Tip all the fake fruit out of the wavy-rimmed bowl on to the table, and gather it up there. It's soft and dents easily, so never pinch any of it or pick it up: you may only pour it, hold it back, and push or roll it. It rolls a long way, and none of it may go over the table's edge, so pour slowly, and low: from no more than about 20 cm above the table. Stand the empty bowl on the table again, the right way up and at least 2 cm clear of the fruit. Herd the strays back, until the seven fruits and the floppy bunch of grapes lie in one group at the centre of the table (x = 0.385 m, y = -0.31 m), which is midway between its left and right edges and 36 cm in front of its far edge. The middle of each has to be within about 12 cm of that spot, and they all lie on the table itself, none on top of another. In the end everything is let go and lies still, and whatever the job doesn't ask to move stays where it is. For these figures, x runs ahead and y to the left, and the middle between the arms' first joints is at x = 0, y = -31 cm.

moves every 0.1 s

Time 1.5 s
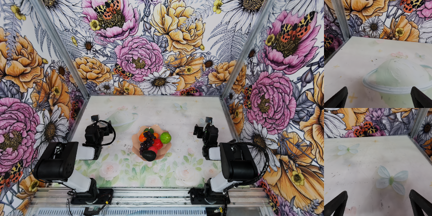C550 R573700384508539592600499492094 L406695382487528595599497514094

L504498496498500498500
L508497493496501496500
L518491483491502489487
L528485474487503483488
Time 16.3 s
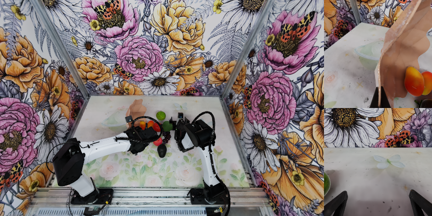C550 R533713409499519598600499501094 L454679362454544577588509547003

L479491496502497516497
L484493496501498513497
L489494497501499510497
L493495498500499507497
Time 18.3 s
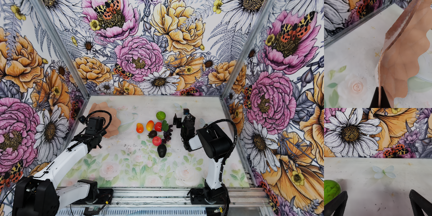C550 R538693402493518598600500507092 L402688360463569562573480566003

R496490470485477492488 L512515521511504457497
R493502468481471489484 L519512520514498457497
R490508465478467488490 L520511520516493456497
R487510462477464488486 L518511520517488456497
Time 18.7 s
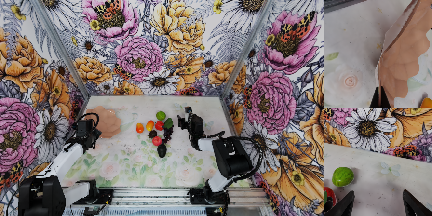C550 R538688395472532590595494532072 L400698359480576561553456572003

R485509460477462489491 L515510521517486456497
R483504461478461490486 L514508521517486458497
R483502458478461490491 L513506522517487461497
R484502457479464491486 L515507520515492467497
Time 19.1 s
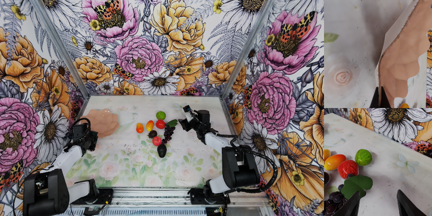C550 R534686388449551569578493563054 L398705359490575565518437576003

R486503456480466492491 L516507518513496473497
R491505461484474495495 L516506516511500481497
R494506467486480497500 L517506514508504486497
R497510474489487499500 L516504512507506490497
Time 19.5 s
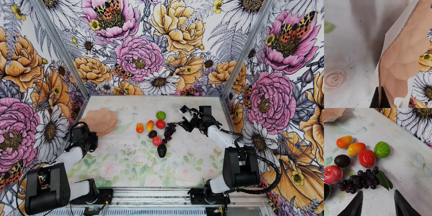C550 R531685380439562550560496580048 L399708361494572569504431572003

R498508481491492500500 L515503510505506492497
R500505487494496501500 L515502507504507493497
R501501491496498501500 L515501507504507493497
R501500494497498501500 L515501506503507493497
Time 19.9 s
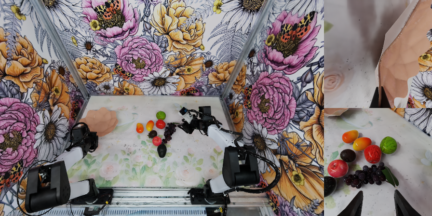C550 R531687377438564544557499582048 L399709362494571570503430571003

R501499495497498502500 L515501506503507493497
R501498496 L515501506503507493497
R500498498 L515500505503507494497
R499500498 L513500503502506495497
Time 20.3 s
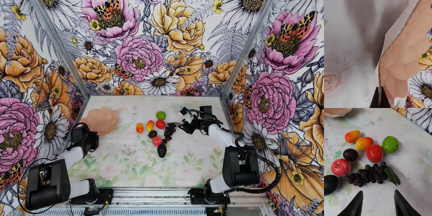C550 R531687376436564542556501583048 L400709363497570571502429570003

L511499502502505496497
L508498502501504497497
L505498502501503499497
L502497502
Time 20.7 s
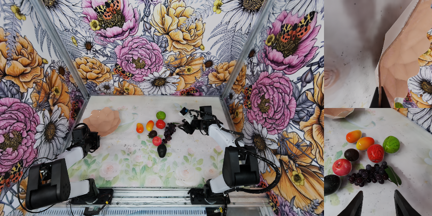C550 R531687376436564542556502583048 L402710363503570572502428570003

L500497502
L499497502
L499497502
L499497502
L498497502
L499497502
L499497502
L499497502
L499497502
L499497502
L499497502
L499497502
L499497502
L499498501
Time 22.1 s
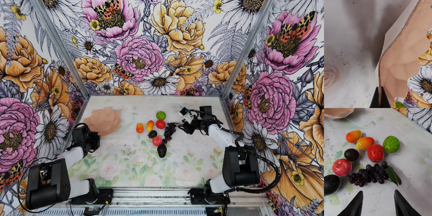C550 R531687376436564542556502583048 L402710363503570572503428570003

R498500496500502499500 L499498501501499500533
R496501492499504498500 L499498502501499500533
R491502479495509495494 L499498501501499500523
R487503466493513493494
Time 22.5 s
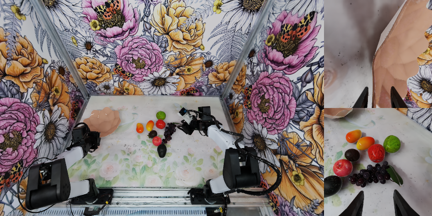C550 R529686374438566543558501582044 L402709363503569572503428569034

R482505450489519490490 L500499497
R483509442485525488493 L500497495
R485517439482530487492 L500492489
R491524440480534485500 L500491481
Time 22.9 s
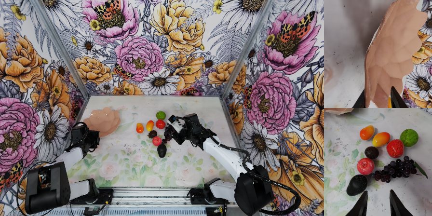C550 R516684355449575543567503575033 L402705363502566575504425566034

R497533442480537484500 L500485474496500499500
R500536443481538483500 L500482470495500498500
R505532452485536484500 L500474472494500498500
R507527462488534485500 L502467476493501497500
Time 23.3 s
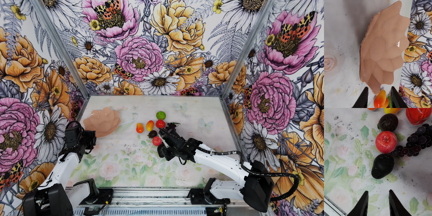C550 R509694334470589535582506557032 L401694358500564577504423564034

R510517478494529488500 L504468481492502497500
R510508488498523492500 L504474483491502497500
R513503497501517494500 L505489484490502496500
R513500501502511496500 L505498485491501496500
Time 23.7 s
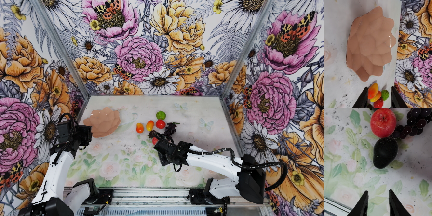C550 R508698329481592533591503542032 L401681357500564577504423564034

R511499503503508496500 L504506487492501496500
R510499503503505496500 L503508490493501497500
R509498503503504496500 L503507493495501497500
R509498503503503496500 L502506495496501498500
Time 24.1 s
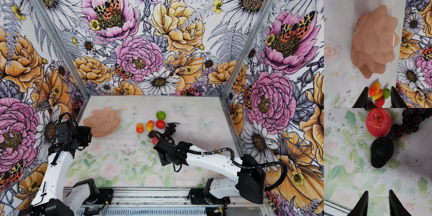C550 R509698329483592534592502538032 L402681355501567574503426567034

R507499502503502497500 L502506495497501498500
R505499501502501498500 L501506496497501498500
R503499501 L501505496497501498500
R502500500 L501504498
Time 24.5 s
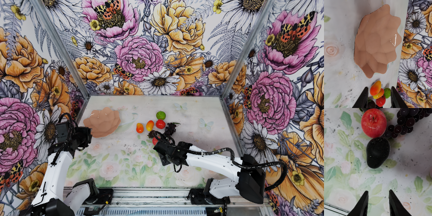C550 R511697330486592536593499537032 L402682354502568573503427568034

L501503499
hold
hold
hold
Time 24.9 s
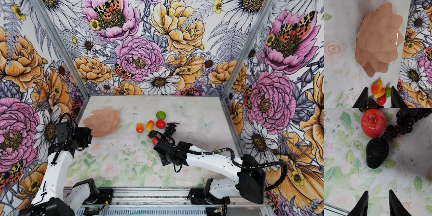C550 R511697330486592537593499537032 L402682353503569572503428569034

hold
hold
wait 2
R500505501
R499509502
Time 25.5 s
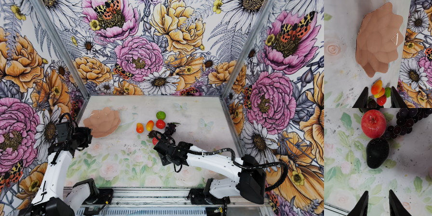C550 R511697330486592537593499537032 L402682353503569572503428569034

R497520506
R495530509
R493539511
R491542512
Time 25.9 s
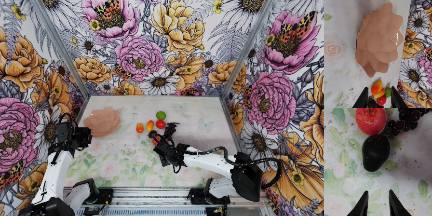C550 R511706331488592536593498536032 L402682353503569572503428569034

R489535512
R488529512501498503500
R487520514501498503500
R488516516500498503500
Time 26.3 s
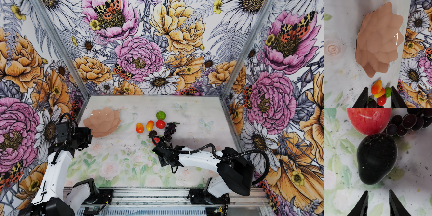C550 R509714334488592537593498536032 L402682353503569572503428569034

R487511521
R486507524
R482503529
R479499531500497503500
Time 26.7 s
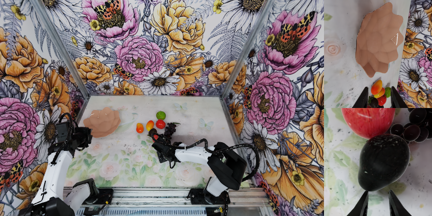C550 R507717341489593536594498535032 L402682353503569572503428569034

R480498530500497503500
R482499529501498502500
R485499523
R488499519
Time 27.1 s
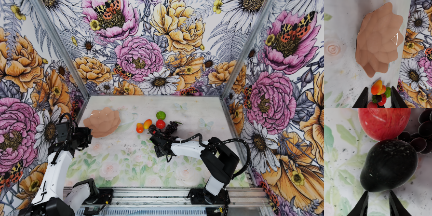C550 R504717348488592536593498536032 L402682353503569572503428569034

R492493511
R495488506
R498475500
R501462496
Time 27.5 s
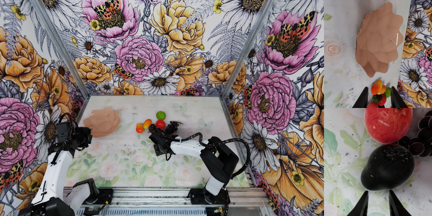C550 R503714349488592536593498536032 L402682353503569572503428569034

R501449501499501503500
R502444507498503505500
R506458523494509510500
R511474536491514514500
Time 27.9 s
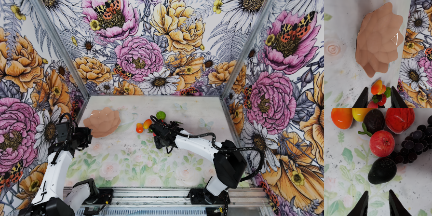C550 R503697354483591539595505531032 L402682353503569572503428569034

R512489552488519520500
R506498562486521525500
R500503568486522528500
R496502571487523531500
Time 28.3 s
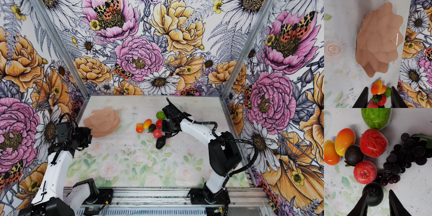C550 R510696375475591534597526503032 L402682353503569572503428569034

R492496574489523533500
R492493577490524535500
R493492578491525535500
R495494577491525535500
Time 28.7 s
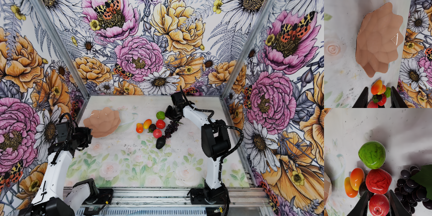C550 R512696400460585535582550473032 L402682353503569572503428569034

R495494571491523533504
R495494566491521531500
R494493549493515525500
R493494534495511519500
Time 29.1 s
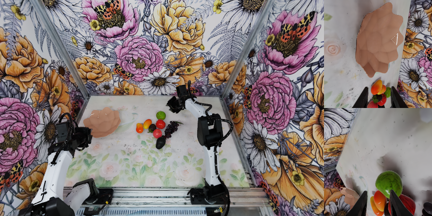C550 R513696419449576540559565451035 L402682353503569572503428569034

R492495517497505513500
R492496510499502509500
R493497508501500507500
R494498508501499505500
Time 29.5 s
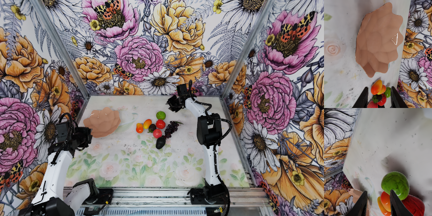C550 R513696420447575540553566446035 L402682354503569572503428569034

R495498508502498505500
R495499507502498504500
R497500506502498503500
R499500505
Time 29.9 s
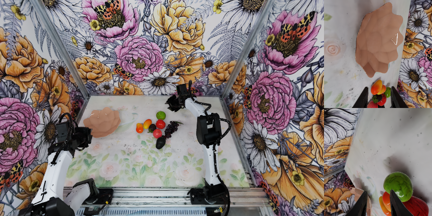C550 R511696421444573539551568448035 L402682354503569572503428569034

R500498504
R500497502
R500498501
hold
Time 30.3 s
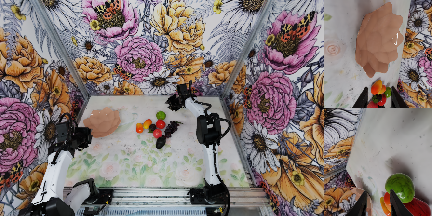C550 R511695422443572540551569448035 L402682354503569572503428569034

hold
hold
hold
hold
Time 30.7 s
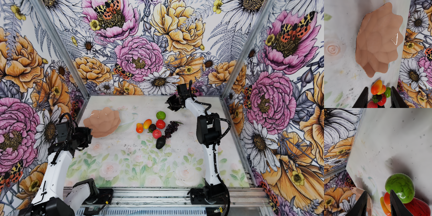C550 R511695422443572540551569448035 L402682354503569572503428569034

R499504500501499499500
R498507501502497498500
R495519502505494496500
R493530503507491494500
R492542502507489493500
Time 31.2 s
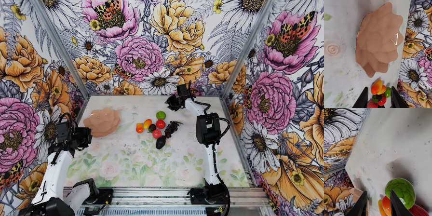C550 R511698424443570542555571455035 L402682354503569572503428569034

R493550500506489492500
R493547497505491493500
R492539494504494495500
R490527489503496497500
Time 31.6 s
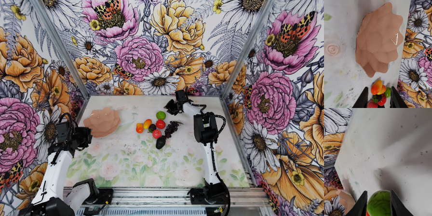C550 R510710424443572540561570462035 L402682354503569572503428569034

R489519487502498497500
R488513482
R487507478
R486500474
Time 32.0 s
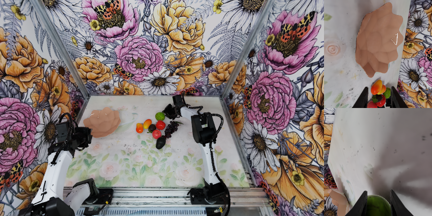C550 R506718419443573538564568463035 L402682354503569572503428569034

R485491472
R485483475504502500500
R485487474
R488490478
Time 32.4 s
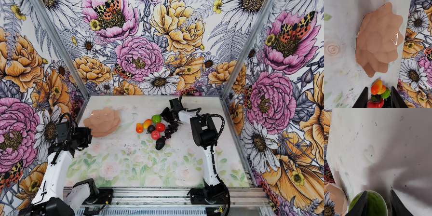C550 R502716411443572539564569466035 L402682354503569572503428569034

R491491481
R495489487
R498486492
R502475498
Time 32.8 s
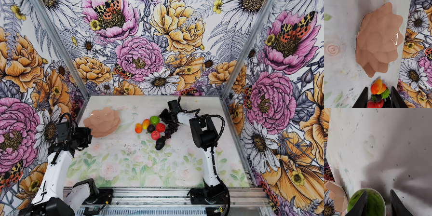C550 R500716409443573539564569466035 L402682354503569572503428569034

R505465502
R506449503501501500500
R506435505
R511436497504494496500
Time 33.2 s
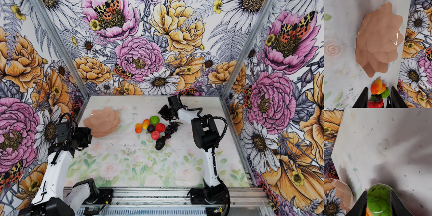C550 R500705411443572540564569467035 L402682354503569572503428569034

R518446489505488492500
R526468476508478485500
R530485467510470480500
R533495461512464477505
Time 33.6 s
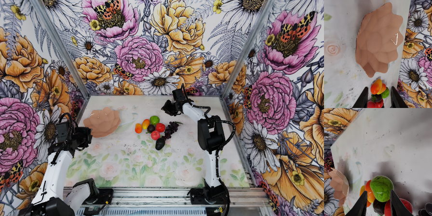C550 R507695409445575537577563487036 L402682354503569572503428569034

R534499458514460475505
R535503455514458474505
R535504455515457474500
R535504455515456474500
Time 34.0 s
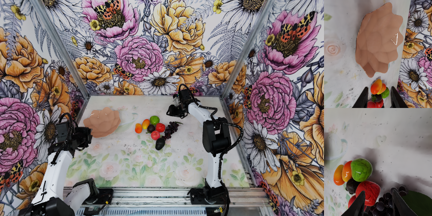C550 R517696401450582529586542528041 L402682354503569572503428569034

R535504456515456473500
R537504457515457473500
R538505458515457472500
R537505460514460474506
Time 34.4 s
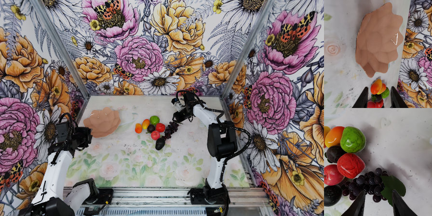C550 R526696392459587526573515566043 L402682354503569572503428569034

R534505463513463475506
R527505469509472480500
R521504474505479485500
R515504480502488490500
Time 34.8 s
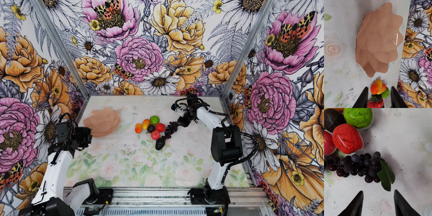C550 R532696387466590527553494585047 L402682354503569572503428569034

R511504482499494493500
R508504483497497495500
R507502485497499496500
R506502484496500497500
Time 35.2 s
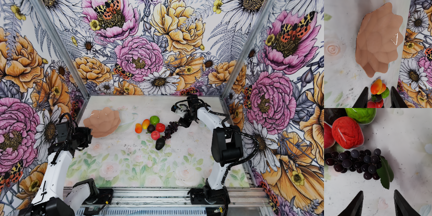C550 R533697386468591527549491587047 L402682354503569572503428569035

R506502484496501497500
R505502486496501498500
R503502490497501499500
R502502495
